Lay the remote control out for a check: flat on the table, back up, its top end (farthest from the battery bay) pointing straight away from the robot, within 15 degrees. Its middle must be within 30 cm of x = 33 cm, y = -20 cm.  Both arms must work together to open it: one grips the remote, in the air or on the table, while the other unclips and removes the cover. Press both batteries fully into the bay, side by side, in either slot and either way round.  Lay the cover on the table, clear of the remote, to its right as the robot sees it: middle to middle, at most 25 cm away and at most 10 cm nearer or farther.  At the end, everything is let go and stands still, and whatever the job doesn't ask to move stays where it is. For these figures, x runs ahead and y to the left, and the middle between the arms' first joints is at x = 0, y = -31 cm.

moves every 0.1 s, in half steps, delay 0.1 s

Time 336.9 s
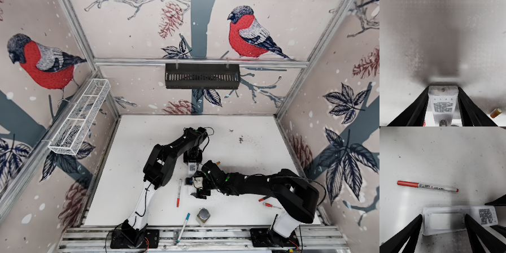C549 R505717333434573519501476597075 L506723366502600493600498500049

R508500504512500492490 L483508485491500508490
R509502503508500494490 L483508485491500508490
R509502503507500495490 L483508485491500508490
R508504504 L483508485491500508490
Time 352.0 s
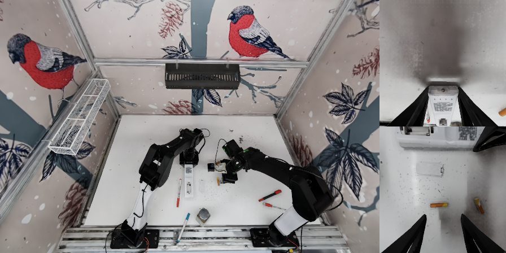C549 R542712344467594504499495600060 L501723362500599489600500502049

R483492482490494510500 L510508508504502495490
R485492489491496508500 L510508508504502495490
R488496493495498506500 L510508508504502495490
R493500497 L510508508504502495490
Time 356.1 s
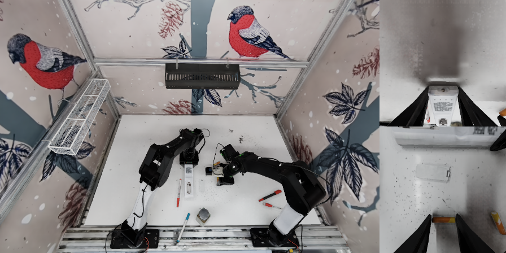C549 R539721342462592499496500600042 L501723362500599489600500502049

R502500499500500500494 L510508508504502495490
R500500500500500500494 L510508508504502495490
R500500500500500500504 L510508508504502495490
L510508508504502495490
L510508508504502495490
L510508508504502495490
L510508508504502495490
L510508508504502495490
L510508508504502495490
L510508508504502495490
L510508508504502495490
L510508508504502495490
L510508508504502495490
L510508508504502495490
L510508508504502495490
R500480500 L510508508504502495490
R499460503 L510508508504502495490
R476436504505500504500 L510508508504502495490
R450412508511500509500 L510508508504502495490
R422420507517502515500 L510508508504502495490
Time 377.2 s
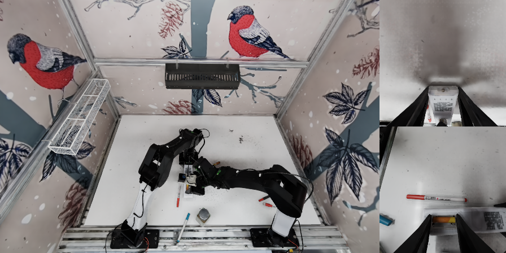C549 R498716331437577503502497600042 L500723362500599489600500501049

R495514506487500499500 L513508513507500495490
R495514506490500500500 L513508513507500495490
R495514506494500499500 L513508513505500494490
R495514506 L513508513505500494490
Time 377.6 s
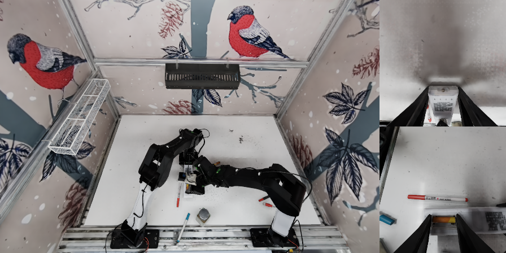C549 R498717331437577500502501600042 L500723362500599489600500501049

R495512506 L513508513505500494490
R496512505 L513508513507500495490
R499510506 L513508513507500495490
R501508504 L513508513505498494490
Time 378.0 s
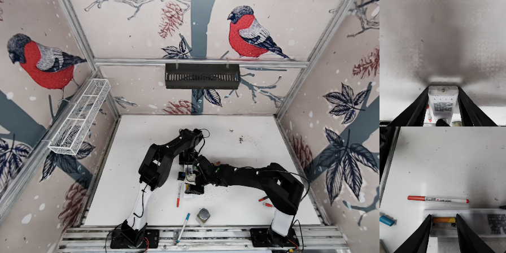C549 R497717331436577498501504600042 L500723362500599489600500500049

R501508504 L513508513505498494490
R502508506 L513508513505498494490
R502506506 L513508513505498494490
R503506505 L513508513505498494490
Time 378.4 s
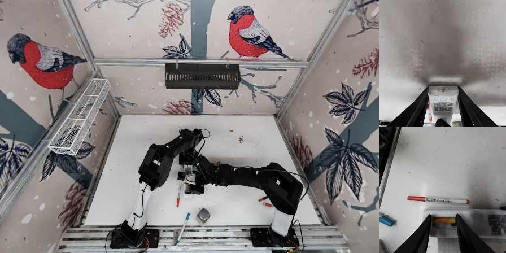C549 R497717331436577497501504600042 L500723362500599489600500499049

R503506505 L513508513505496494490
R503506505 L513508513505496494490
R503506505 L513508513505496494490
R503506505 L513508513505496494490
R503506505 L513508513505496494490
R503506505 L513508513505496494490
R502506503 L513508513505496494490
R502504503 L515508511505496494490
R502504503501502497514 L513508513505496494490
R502504503501502497510 L513508513505496494490
R504504502501500497506 L513508513505496494490
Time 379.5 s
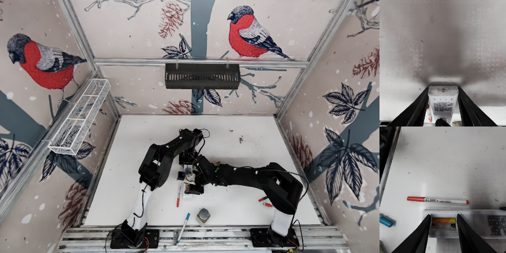C549 R496717331436577498501504600049 L500723362500599489600500499049

R506504498 L513508513505496494490
R506504498 L513508513505496494490
R505504497 L513508513505496494490
R505504497 L515508511505496494490
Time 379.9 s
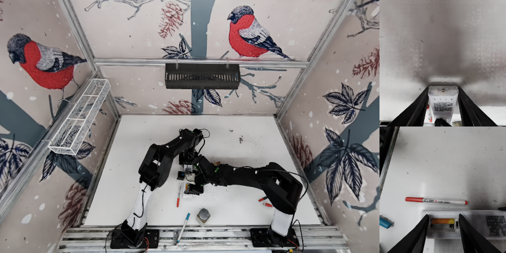C549 R496717332436577498501503600052 L500723362500599489600500499049

R503494493 L513508513505496494490
R502484492497500499500 L513508513505496494490
R509480496503500501500 L513506513505496494490
R516474499509500499500 L513508513505496494490
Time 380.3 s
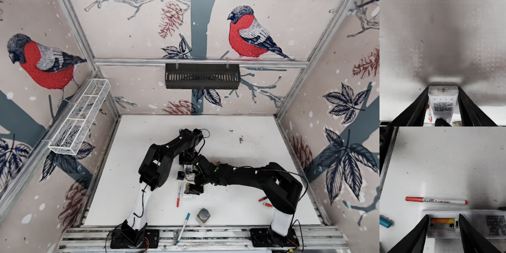C549 R496717332437577498501503600052 L500723362500599489600500499049

R516474499510500500500 L513508513505496494490
R515474497507500500500 L513508513505496494490
R509474496507500503500 L513508513505496494490
R504472495505498507500 L513508513505496494490
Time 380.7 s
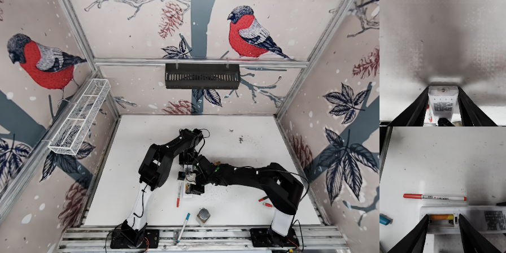C549 R498718332439579500502502600052 L500723362500599489600500499049

R501470494505498507500 L513508513505496494490
R501470494505498507500 L513506513505496494490
R499472496505498507500 L513508513505498494490
R494474499503498508500 L513508513505498494490
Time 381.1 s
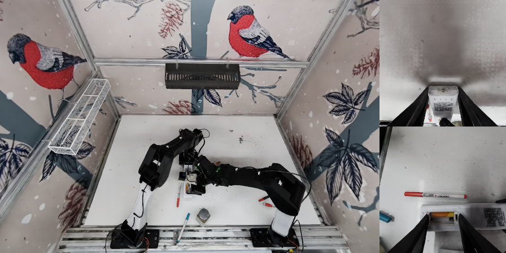C549 R500717331440580501503501600052 L500723362500599489600500500049

R488478501504498509500 L513508513505498494490
R487482502503498508500 L513508513505498494490
R488488501502498506500 L513508513505498494490
R488490501502498506500 L513508513505498494490
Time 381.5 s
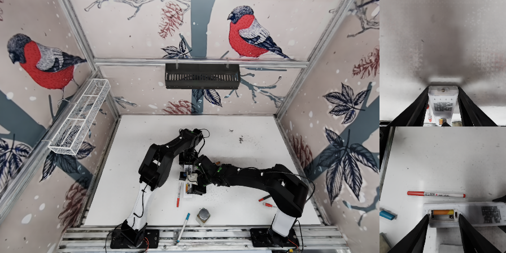C549 R500716331439579502503500600052 L500723362500599489600500500049

R488490501502498506500 L513508513505498494490
R491492501 L513508513505498494490
R493494500 L513508513505498494490
R494496499 L513508513505498494490
